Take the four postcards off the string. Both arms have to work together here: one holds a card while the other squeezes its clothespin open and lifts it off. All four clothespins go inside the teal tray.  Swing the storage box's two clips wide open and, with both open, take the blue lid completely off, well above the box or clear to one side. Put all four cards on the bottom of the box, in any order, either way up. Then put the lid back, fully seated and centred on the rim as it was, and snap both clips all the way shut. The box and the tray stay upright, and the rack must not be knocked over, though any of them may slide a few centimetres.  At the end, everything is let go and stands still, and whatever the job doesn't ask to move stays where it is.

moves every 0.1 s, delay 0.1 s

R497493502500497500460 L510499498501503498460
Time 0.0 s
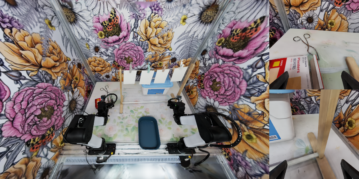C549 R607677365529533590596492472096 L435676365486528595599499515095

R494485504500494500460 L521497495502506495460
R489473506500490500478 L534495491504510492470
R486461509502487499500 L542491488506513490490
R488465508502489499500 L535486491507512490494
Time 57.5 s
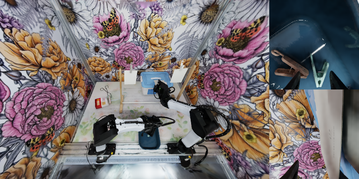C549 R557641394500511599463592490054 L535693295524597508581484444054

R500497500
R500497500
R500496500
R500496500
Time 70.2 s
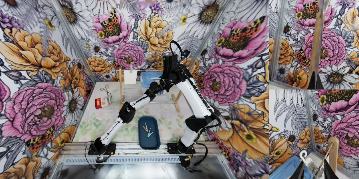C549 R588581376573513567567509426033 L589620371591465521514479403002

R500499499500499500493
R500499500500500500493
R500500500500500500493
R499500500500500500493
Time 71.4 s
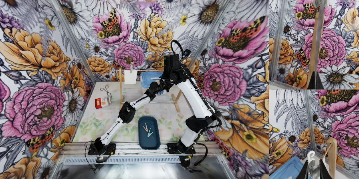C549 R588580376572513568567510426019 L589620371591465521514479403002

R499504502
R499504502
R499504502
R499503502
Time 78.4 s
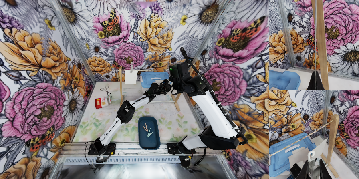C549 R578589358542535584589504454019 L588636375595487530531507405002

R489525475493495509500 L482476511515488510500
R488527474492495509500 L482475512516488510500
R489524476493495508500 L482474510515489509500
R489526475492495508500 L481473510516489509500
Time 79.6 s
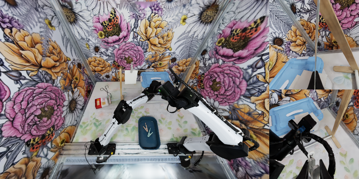C549 R565617340525563574593505464019 L580640383586508550539553424002

R489525475491498507500 L482471505515490510500
R488527474490498508500 L482471506516490511500
R490523476491498507500 L483472505514491509500
R489524475490498507500 L484472504515490510500
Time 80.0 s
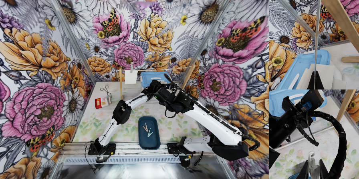C549 R561627334520571568594505466019 L576641385581513558536566435002

R488526473490498508500 L484473503516490512500
R490522475491499507500 L486472501514491510500
R489524474490499507500 L485471501514491511500
R487525474490499507500 L483470503515490511500
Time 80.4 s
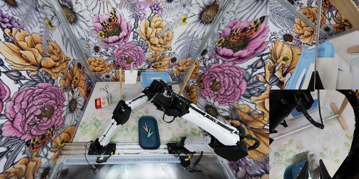C549 R557636327516578561595506468019 L574642387574517565530578445002

R489522477491499506500 L483469503514491509500
R487523476490499507500 L483469503515491510500
R484524475490499508500 L483469503515490512500
R486522477491499507500 L485469502513492509500
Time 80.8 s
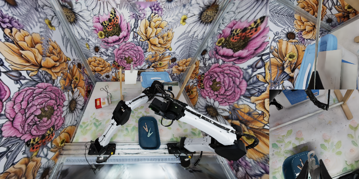C549 R553644321513584553595505469019 L571642389567519571522587456002

R485523476490499507500 L484468502514491510500
R484525476489500508500 L483466503515490511500
R486522478491500507500 L484465503514491509500
R484525476490499506500 L484465503515491510500
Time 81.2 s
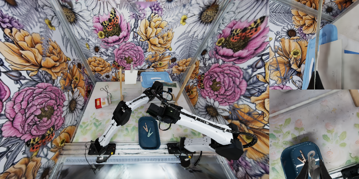C549 R549653314508589544595506470019 L569644390560521577510593466002

R482526475489499506500 L483464503515490511500
R485523477490499505500 L484464503514491509500
R484526476489500505500 L484464503514491510500
R482529475488500505500 L484464504515490511500
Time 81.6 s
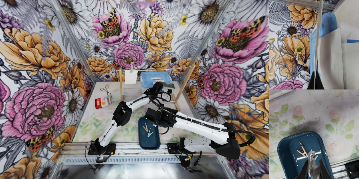C549 R545661308504593536595507471019 L566644391552522583498597476002

R484525477489499504500 L485465503513491508500
R484527476488499504500 L485465504514491509500
R483528474488499505500 L486466504515490511500
R485525476489500504500 L487467504514491508500
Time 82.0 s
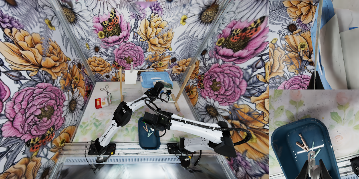C549 R541670302501596527595507471019 L563643392543521588484598485002

R484527475488500504500 L487468504514491509500
R482529475488500505500 L488470505514490510500
R485526476489499504500 L489472505513491508500
R488527480491499503500 L491477505512492505500
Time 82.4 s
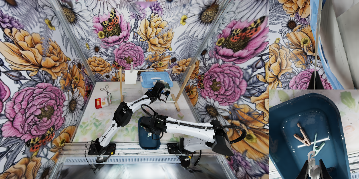C549 R536679295497598517596508471019 L560641392535518592470595493002

R489524484493500503500 L493485505510493503500
R492523487494500503500 L494491504508494502500
R493520488494500502500 L495496504506495502500
R494513491496500502500 L496497503504496500500
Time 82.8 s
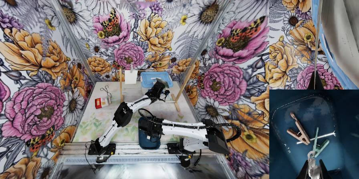C549 R534687292495599511596508471019 L559638393529513595463593499002

R495511493497500501500 L497499502503497499500
R498510494 L498501501503497498500
R500511495 L498502501502498498500
R501511495 L499502501502498497500
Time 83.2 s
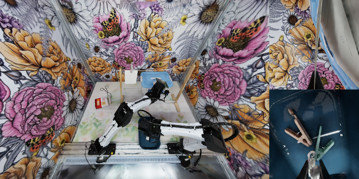C549 R533691291494599510595509471019 L558638394528512595461592500002

R500510495 L499501501502498497500
R501510495 L499501501502498497500
R501509495 L499501501502498497500
R501506495 L499500501502498497500
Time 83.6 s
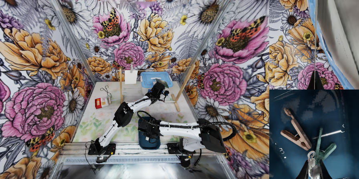C549 R532693291494599510595509471019 L558640393528512595461592500002

R502505495 L499499501502498497500
R504504494 L499498501502498497500
R504503494 L498498501502499497500
R503502494 L498498501501499497500
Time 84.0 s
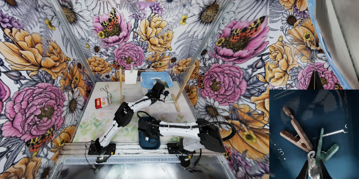C549 R532694291493599510595510471019 L558640394527511596461592500002

R503502495 L498498501501499497500
R503502495 L499496501501499497500
R503501496 L499496501
R503500497 L499498501
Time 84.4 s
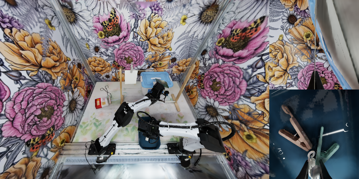C549 R532695290493599509595509471019 L558640394527510596462593501002

R503500498
R503500499
R503500499
R502500500
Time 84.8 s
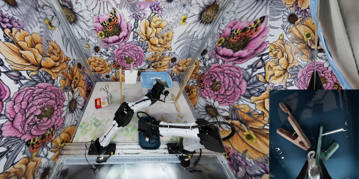C549 R532695290494599508595509471019 L558640394527509596464593501002

hold
hold
hold
hold
